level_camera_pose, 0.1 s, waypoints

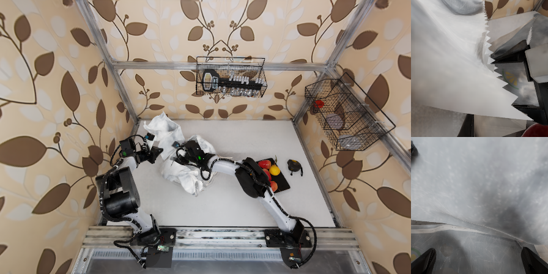R -150 827 552, -67 47 58, 51 -28 81, 93. L -244 767 521, 60 48 64, 78 -16 -60, 5. Camera 890, 0 78 62, 100 0 0
R463707388433547558551472581093 L439692380560548564578484440005

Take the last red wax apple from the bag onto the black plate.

R462706388432546558551473582092 L439691380561545565577485438000
